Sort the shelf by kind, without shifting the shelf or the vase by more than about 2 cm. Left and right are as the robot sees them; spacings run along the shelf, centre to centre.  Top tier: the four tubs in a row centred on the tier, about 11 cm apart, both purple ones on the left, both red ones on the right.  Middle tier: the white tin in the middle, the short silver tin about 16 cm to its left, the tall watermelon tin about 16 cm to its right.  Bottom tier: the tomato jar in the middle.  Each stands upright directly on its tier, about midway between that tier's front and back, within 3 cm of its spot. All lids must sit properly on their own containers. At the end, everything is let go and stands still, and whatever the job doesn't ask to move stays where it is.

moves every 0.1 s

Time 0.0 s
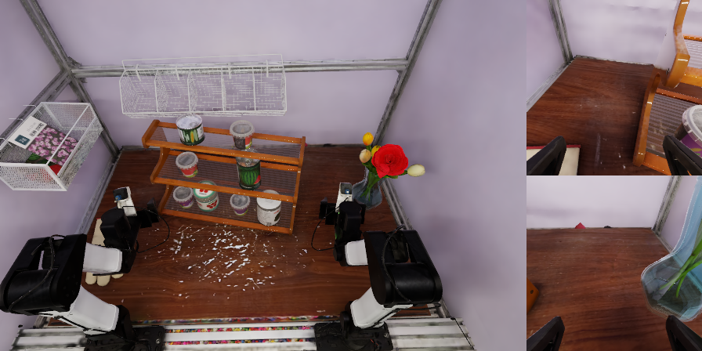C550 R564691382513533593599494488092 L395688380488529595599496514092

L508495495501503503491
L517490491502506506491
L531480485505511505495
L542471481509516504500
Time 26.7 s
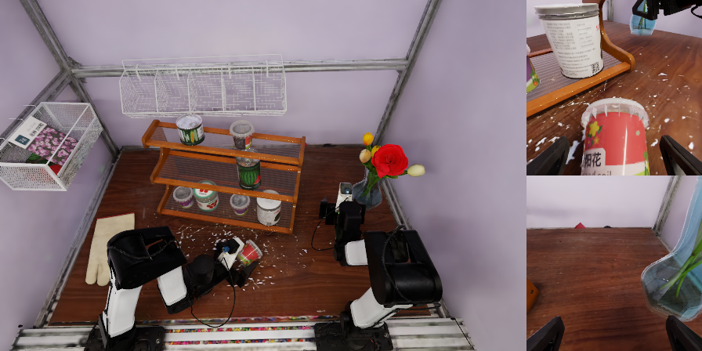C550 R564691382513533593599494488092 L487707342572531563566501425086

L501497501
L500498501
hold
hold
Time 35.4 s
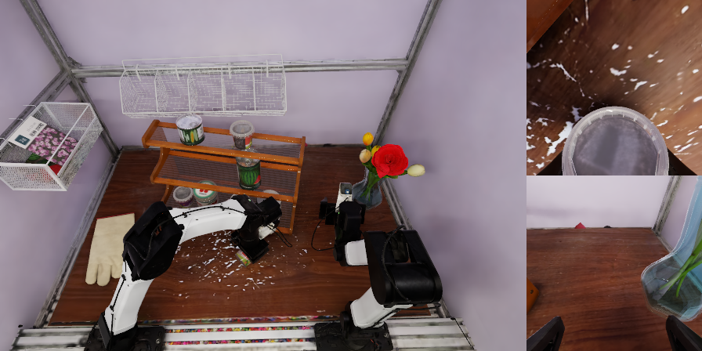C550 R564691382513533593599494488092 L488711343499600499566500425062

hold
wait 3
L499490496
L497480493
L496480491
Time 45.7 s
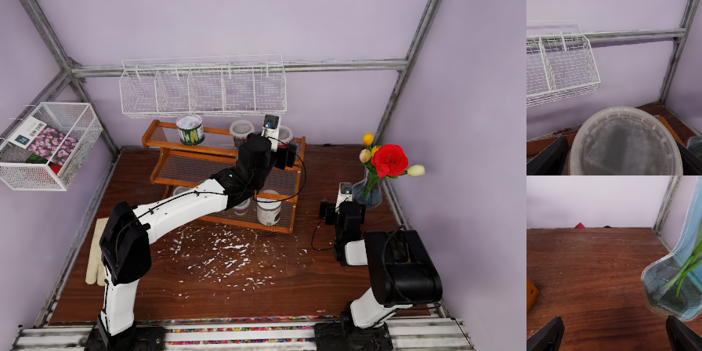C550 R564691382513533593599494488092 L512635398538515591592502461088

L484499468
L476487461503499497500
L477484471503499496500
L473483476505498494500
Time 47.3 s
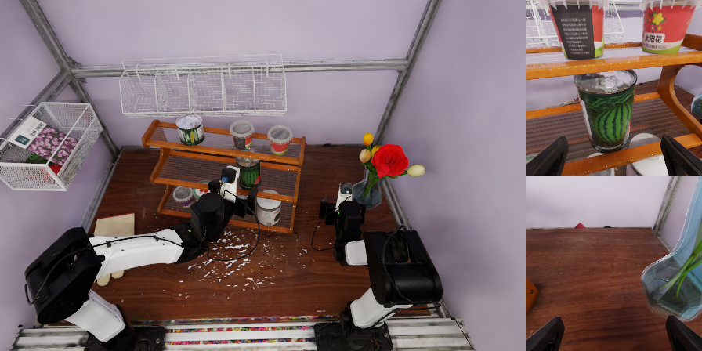C550 R564691382513533593599494488092 L484657375539514591592502460088

L493490497507506495500
L495488498507505495500
L496489498506504495500
L495491499506504496500
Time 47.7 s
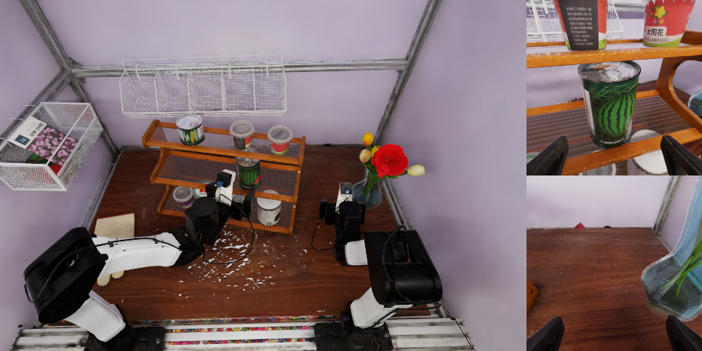C550 R564691382513533593599494488092 L483659374542511590590501457088

L495493499505503497500
L495494500505503498500
L496496500504503498500
L496498500504503499500
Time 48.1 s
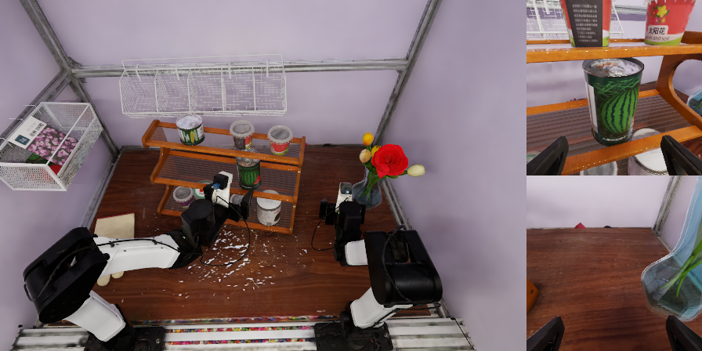C550 R564691382513533593599494488092 L481660374544509590590500456088

L498497500503503499500
L499496500503503499500
L500494500503502499500
L499494500503502500500
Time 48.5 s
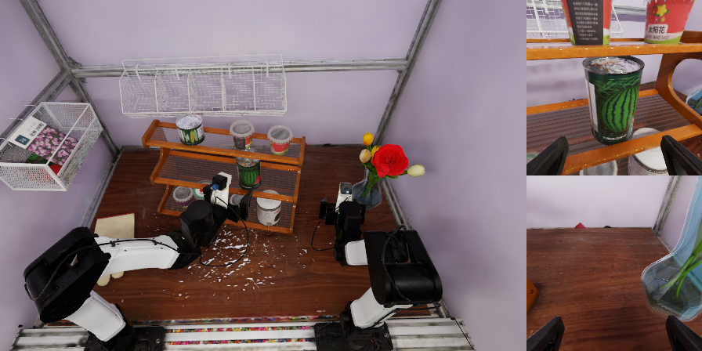C550 R564691382513533593599494488092 L481660374545508589589499455088

L499494500503502500500
L499495500503502500500
L499495500
L499495500
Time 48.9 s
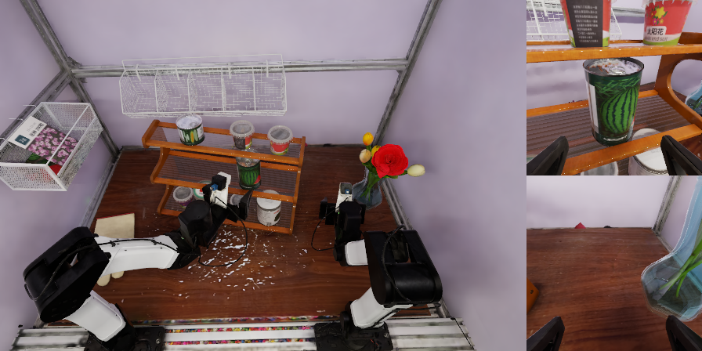C550 R564691382513533593599494488092 L481660374546507589589500454088

L500496500
L500497500
L499498500
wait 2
L505498512
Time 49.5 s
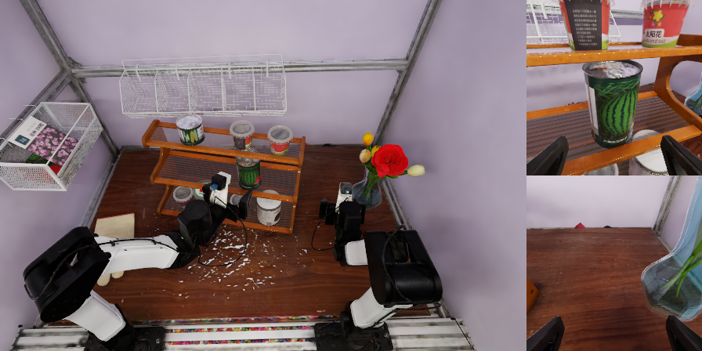C550 R564691382513533593599494488092 L481659374546506588588501453088

L512498525499499500500
L518497536
L520499537
L517503531
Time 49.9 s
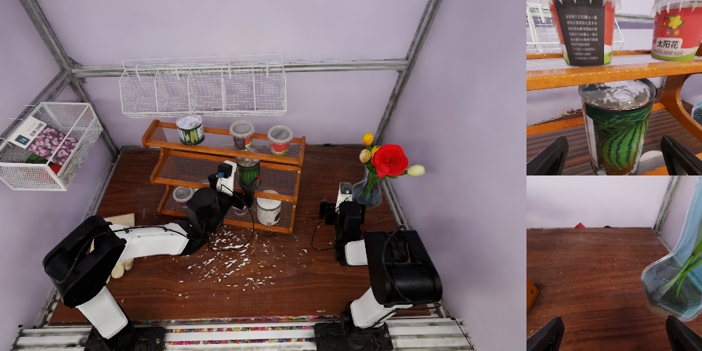C550 R564691382513533593599494488092 L484657383545504589589500455088

L513505522
L512505518
L512505516
L511505515
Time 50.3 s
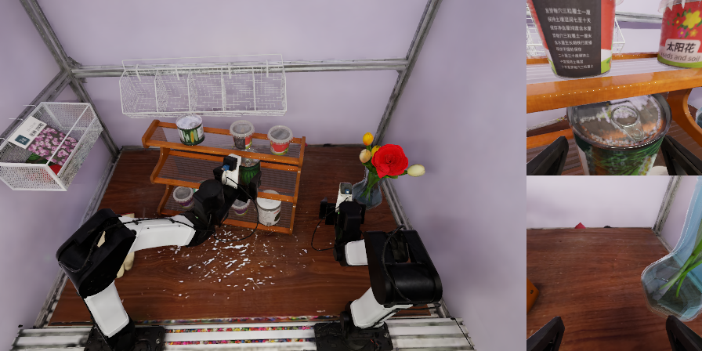C550 R564691382513533593599494488092 L487657389545505589589500455088

L509506514
L508506512
L507505511
L506505508
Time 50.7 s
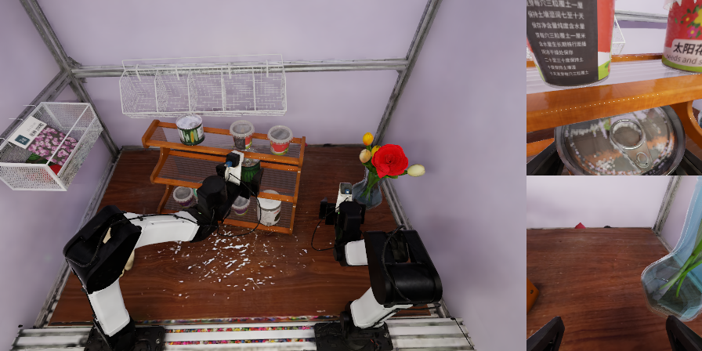C550 R564691382513533593599494488092 L489657392546505589589500454088

L505506506
L504506505
L504506505
L504505504498499501495
L504505504498499501495
